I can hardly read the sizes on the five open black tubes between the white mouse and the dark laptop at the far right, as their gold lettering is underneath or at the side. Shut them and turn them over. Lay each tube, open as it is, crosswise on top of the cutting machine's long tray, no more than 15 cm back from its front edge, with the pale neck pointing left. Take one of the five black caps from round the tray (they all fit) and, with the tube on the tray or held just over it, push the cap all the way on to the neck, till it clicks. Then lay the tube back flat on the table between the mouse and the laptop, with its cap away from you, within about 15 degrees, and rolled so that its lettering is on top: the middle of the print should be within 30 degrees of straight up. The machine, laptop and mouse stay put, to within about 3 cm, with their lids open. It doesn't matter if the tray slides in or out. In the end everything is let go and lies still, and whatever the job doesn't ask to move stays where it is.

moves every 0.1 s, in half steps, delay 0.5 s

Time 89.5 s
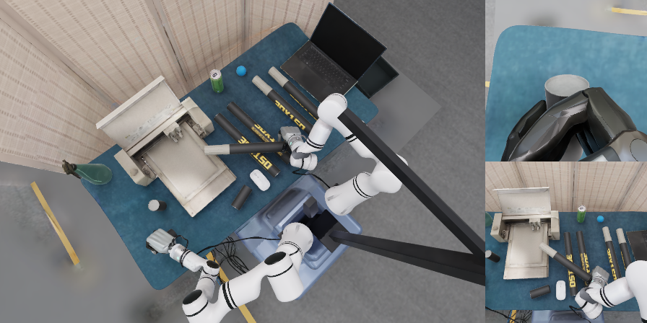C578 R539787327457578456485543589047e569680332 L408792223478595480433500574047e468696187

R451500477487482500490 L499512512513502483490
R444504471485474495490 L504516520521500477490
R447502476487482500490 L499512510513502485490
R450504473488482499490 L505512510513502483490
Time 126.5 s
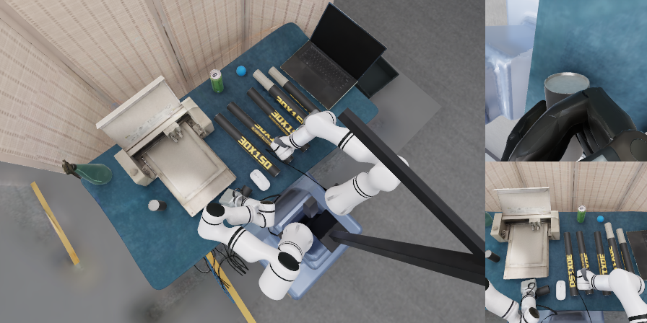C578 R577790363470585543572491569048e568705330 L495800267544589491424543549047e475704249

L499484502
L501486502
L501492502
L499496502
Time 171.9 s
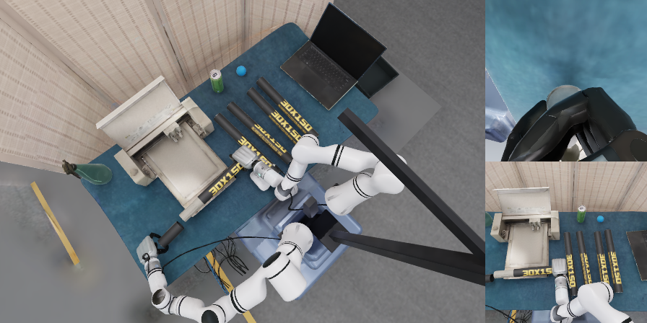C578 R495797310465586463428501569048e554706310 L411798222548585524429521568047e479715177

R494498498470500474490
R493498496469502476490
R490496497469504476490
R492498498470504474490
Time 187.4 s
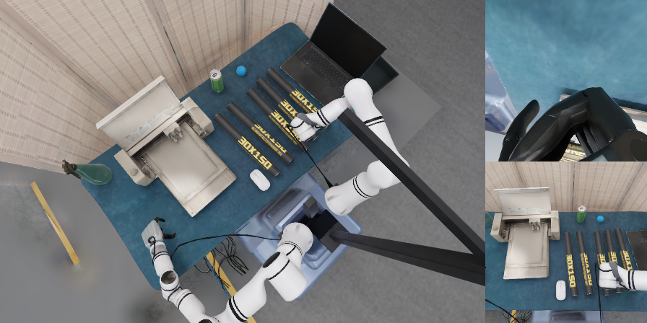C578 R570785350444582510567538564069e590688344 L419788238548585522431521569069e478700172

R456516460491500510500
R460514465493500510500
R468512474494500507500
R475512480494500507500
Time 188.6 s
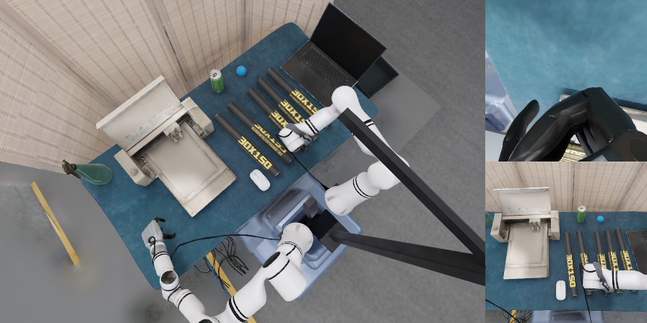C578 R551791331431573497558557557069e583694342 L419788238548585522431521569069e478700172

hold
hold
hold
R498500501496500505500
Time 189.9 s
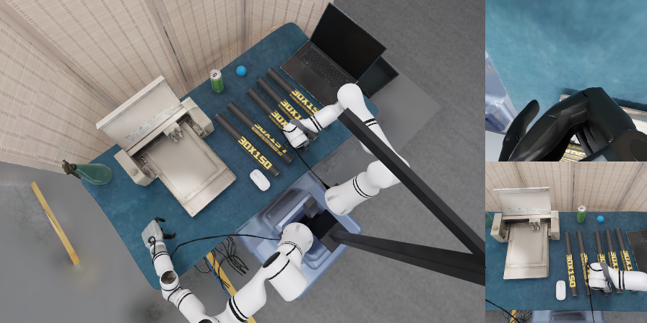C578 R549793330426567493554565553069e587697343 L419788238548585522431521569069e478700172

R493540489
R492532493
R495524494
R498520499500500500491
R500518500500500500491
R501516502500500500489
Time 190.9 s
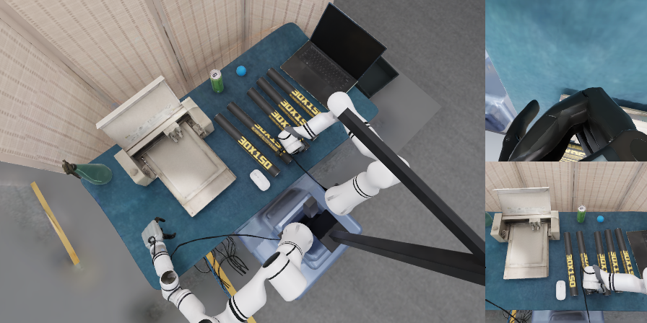C578 R546805327426567493554565553067e583704340 L419788238548585522431521569070e478700172

R501502498499500502481
R501502498499500502481
hold
hold
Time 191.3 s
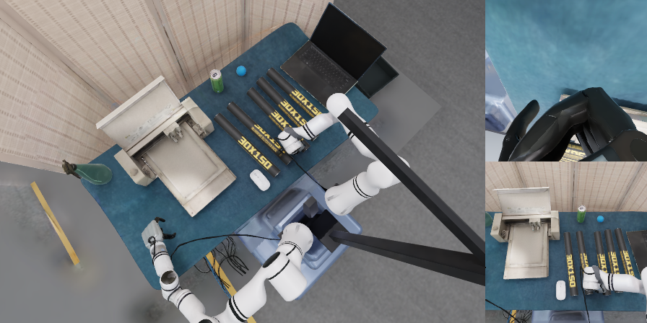C578 R546806328426567493554565554047e584705340 L419788238548585522431521569070e478700172

R500494500509500498490
R502488501520500497490
R502490501527498487490
R505496504525498478490
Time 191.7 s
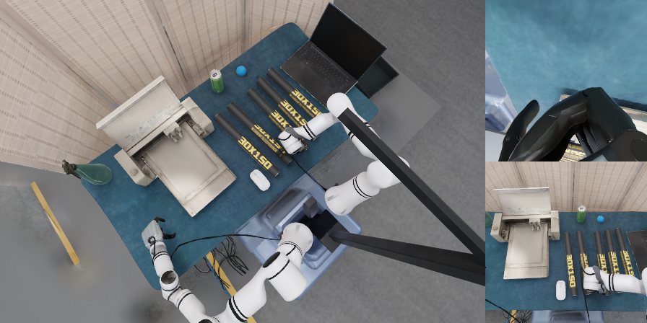C578 R546806328426567493554565553047e583705340 L419788238548585522431521569070e478700172

R503498503524500476490
R507498506526502474490
R505498504526502474490
R505498504526502474490
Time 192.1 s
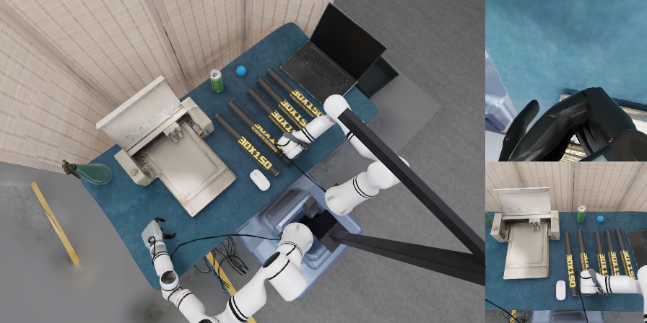C578 R546805328428570501556557560047e578706336 L419788238548585522431521569070e478700172

R505498504526502474490
R505496504526502474490
R503502503512502481490
R501510502499500489490
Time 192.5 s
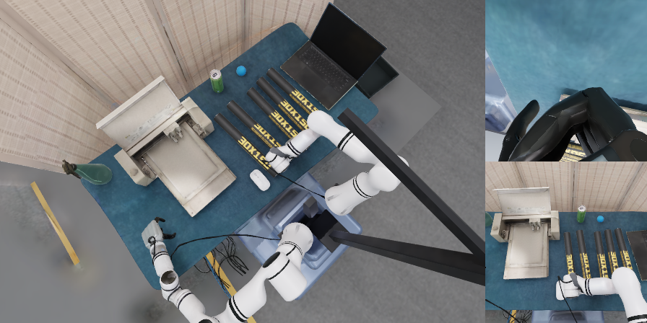C578 R547805328443580516566533568047e564710322 L419788238548585522431521569070e478700172

R501506504499502498527
R500504500500500500527
R500504500499500498517
R501500502497500495506
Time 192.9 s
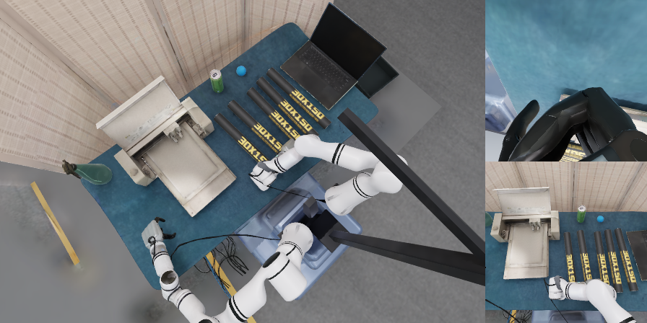C578 R547806328455586526569515571047e557715310 L419788238548585522431521569070e478700172

R499482502
R501466498e492464514
R502446501e491450524
R501436502
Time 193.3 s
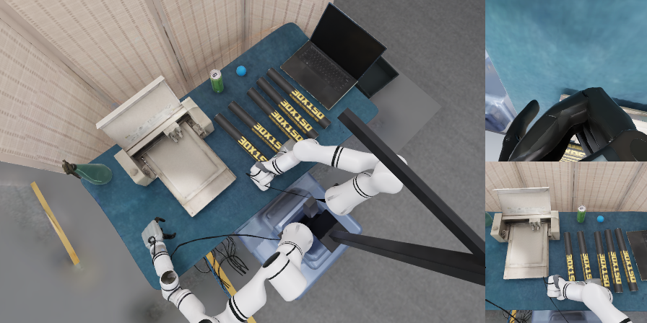C578 R547807328457587525570514570062e556715308 L419788238548585522431521569070e478700172

R482444484496502505525
R461460461491502510525
R460472459491500510514
R458480460491500508505
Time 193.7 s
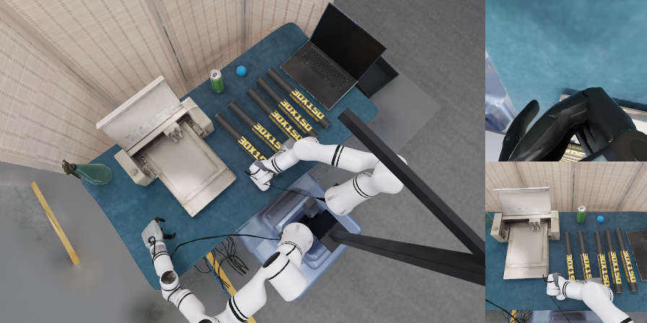C578 R547799328458588524570514570062e555710310 L419788238548585522431521569070e478700172

R457488456494502507500
R458492458494502507500
R470494466494500505500e485486466
R476498474496502505500e488486476
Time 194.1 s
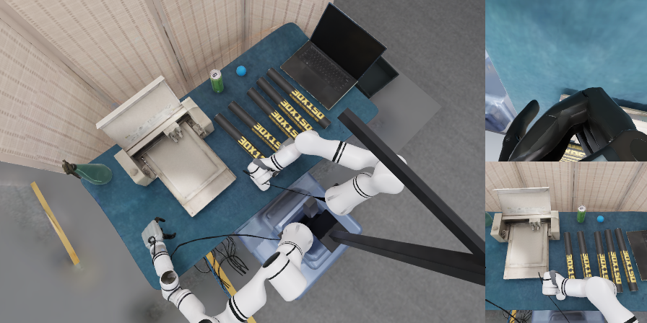C578 R540792322453586520569522569083e553704310 L419788238548585522431521569070e478700172

R479500479496502505500
R482502484495500503500
R486502485
R489502486497500503500
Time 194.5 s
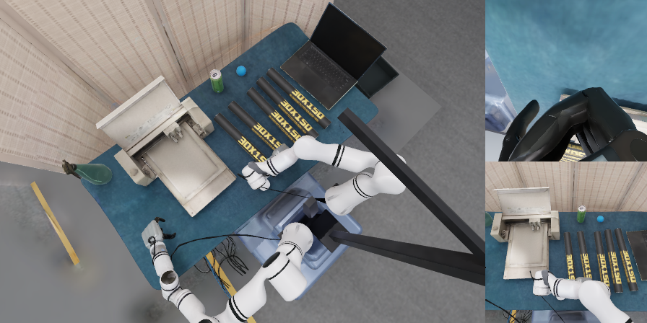C578 R534790315450585517569527568083e551702306 L419788238548585522431521569070e478700172

R491502487
R491502489497502503500
R491502489
R493502489498500501500
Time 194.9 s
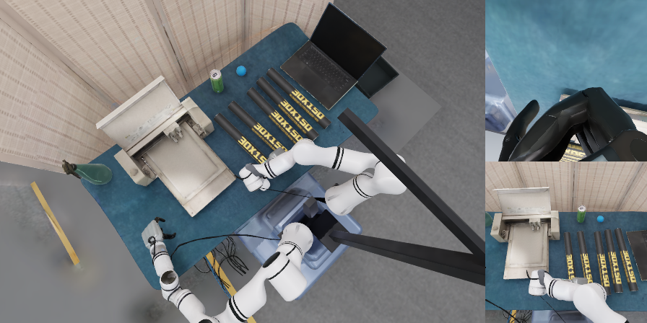C578 R529790312448584515568531567083e550701302 L419788238548585522431521569070e478700172

R496502493
hold
hold
hold
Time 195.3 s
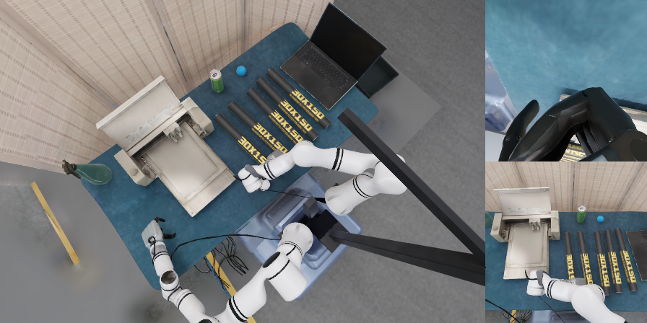C578 R527791310446583513568533566084e549701301 L419788238548585522431521569070e478700172

R510518509500500500486
R521538521500500500486
R512552514500500500493
R498556501
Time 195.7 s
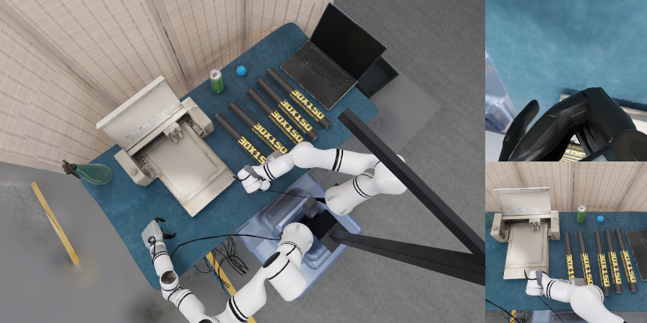C578 R527791309446583513567534566084e549702301 L419788238548585522431521569070e478700172

R492544493
R491532495
R498518501502500501490
R504512507502500501490
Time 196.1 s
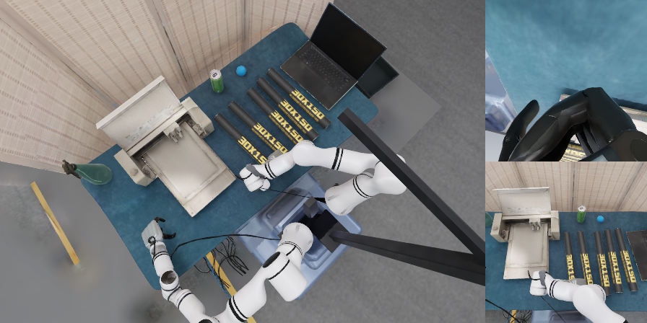C578 R529798311446583512567534565076e550705301 L419788238548585522431521569070e478700172

R507508511502500501489
R505508510502500501494
R503504505500500500466
R501502504500500500468
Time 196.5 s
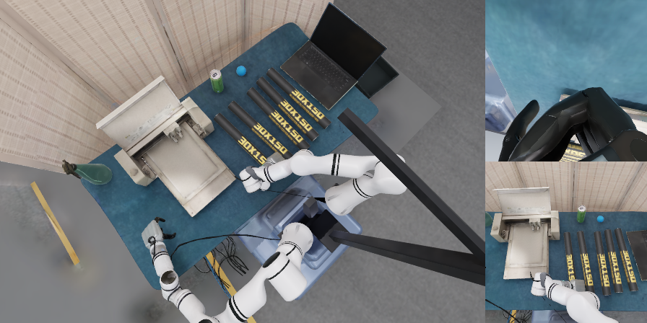C578 R528805310446583512567535565068e551711296 L419788238548585522431521569070e478700172

R501500504500500500482
R501500502500500500482
R501500502500500500482
hold
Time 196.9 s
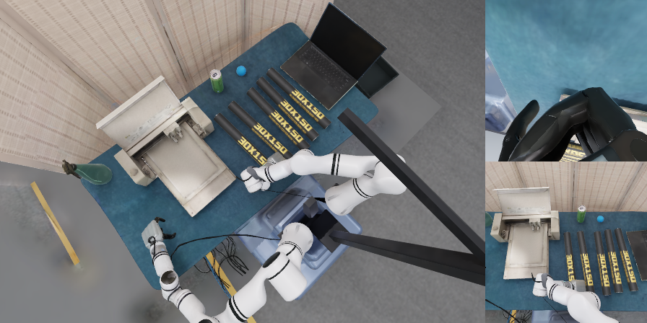C578 R529806311445583512567535566047e551711297 L419788238548585522431521569070e478700172

hold
R499494502501500511490e499468533
R498486499499500523490e504448564
R499488498486498525490
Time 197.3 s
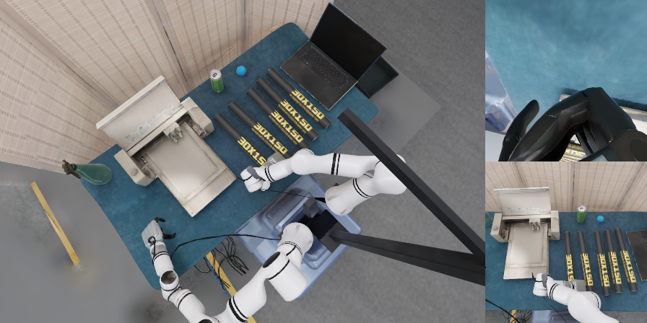C578 R529806311445583512567535566047e551711298 L419788238548585522431521569070e478700172

R493496494476496526490
R490498499473498527490
R491500495473496527490
R494504500481498513490
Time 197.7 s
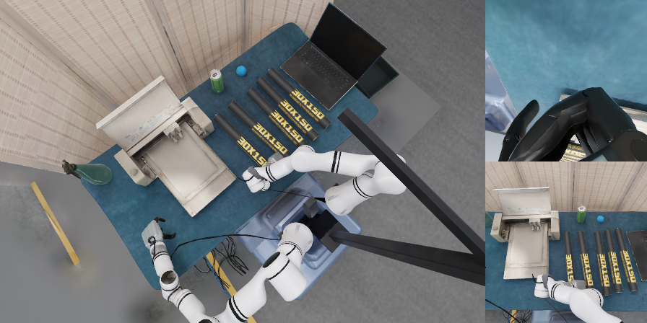C578 R529805311439578513565540565047e552707304 L419788238548585522431521569070e478700172

R498510501490500499490
R496508501495502496490
R499498498496502499527
R499492498500502500527
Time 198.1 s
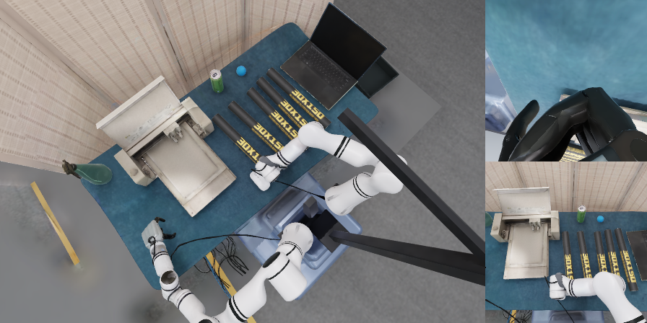C578 R528805309425566496553564556047e558701320 L419788238548585522431521569070e478700172

R499488496498500499517
R501488498497500497509
R502492501499500498506
R500496500500502500505
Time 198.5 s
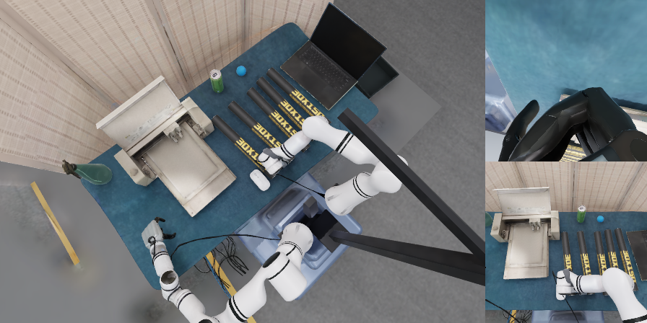C578 R527806310425566494553565554048e561701323 L419788238548585522431521569070e478700172

hold
hold
hold
R503484505 L500500500500500500522
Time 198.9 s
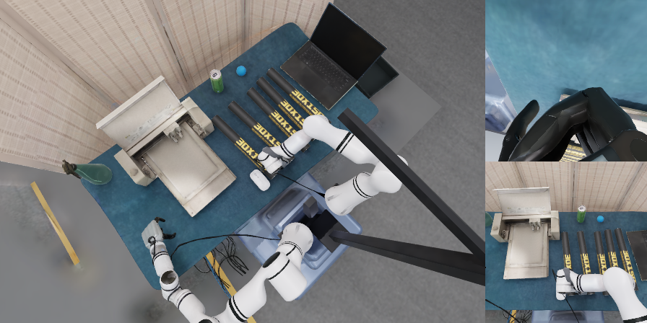C578 R527804309426567494554565553062e561700324 L419788238548585522431521569070e478700172

R506470508 L500500500500500500522
R511452512 L500500500500500500512
R517440513 L500500500500500500505
R512436510499500498529
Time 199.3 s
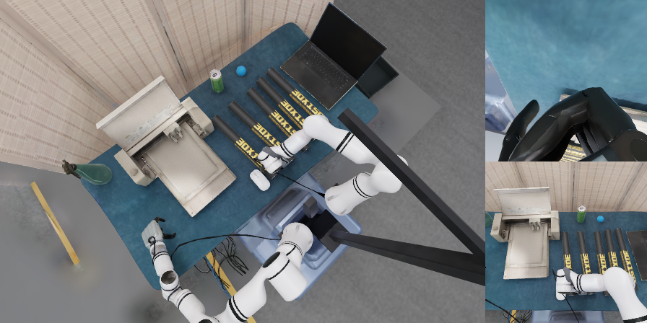C578 R527804309426567494554565553063e561699324 L419788238548585522431521569070e478700172

R506438500499500498529
R507444490500500500515
R510452486500500500505
R510460488
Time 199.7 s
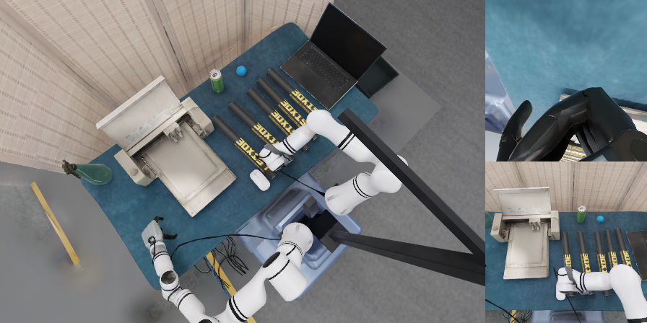C578 R529795311426567494554565553063e563693327 L419788238548585522431521569089e478700172

R505472491
R507480490
R510484488
R509486490
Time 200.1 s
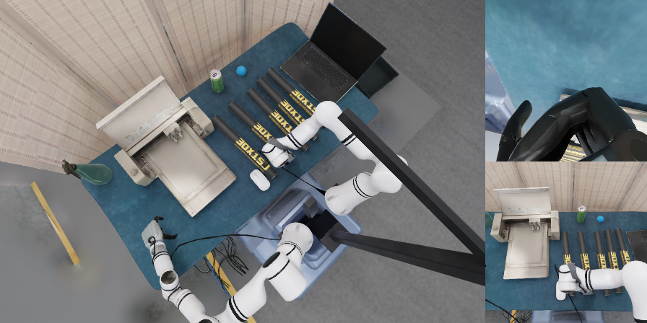C578 R531783310426567494555565553088e565685329 L419788238548585522431521569089e478700172

R507488492
R507488492
R507488490
R507488490
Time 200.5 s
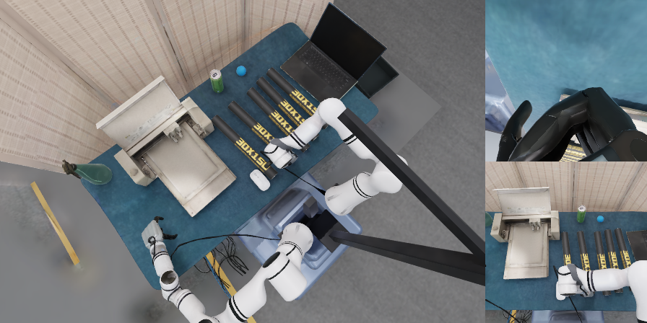C578 R533780309426567494555565553088e566682329 L419788238548585522431521569089e478700172

R504492493
R501496498
hold
hold
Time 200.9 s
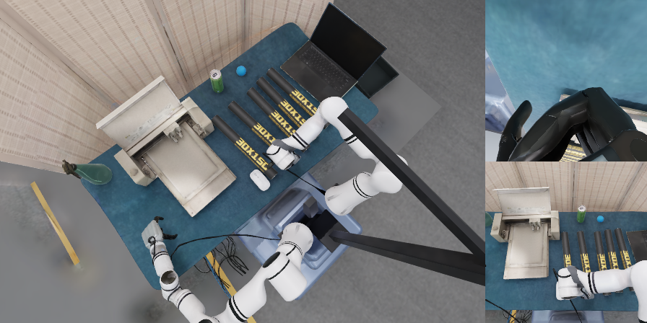C578 R534777307426567494555565553088e566680330 L419788238548585522431521569089e478700172

hold
hold
hold
hold
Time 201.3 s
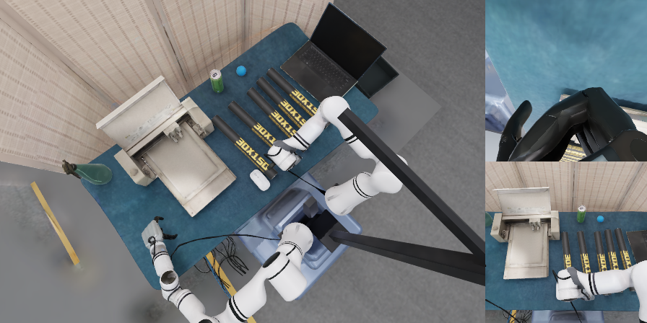C578 R535777307426567494555565553088e566679329 L419788238548585522431521569089e478700172

hold
hold
hold
hold
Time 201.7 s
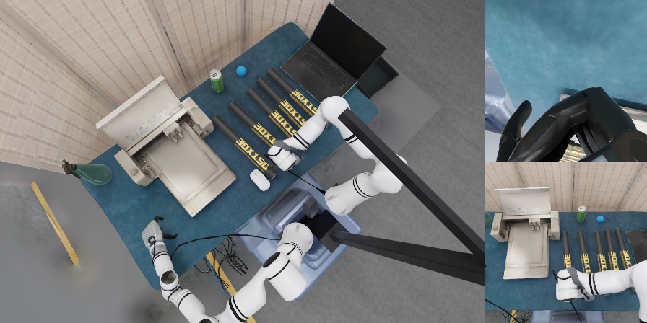C578 R535776307426567494555565553088e566679329 L419788238548585522431521569089e478700172

hold
hold
hold
hold
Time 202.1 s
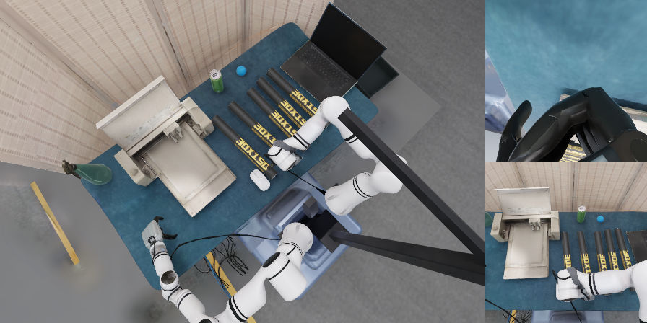C578 R535776307426567494555565553088e566679329 L419788238548585522431521569089e478700172

done
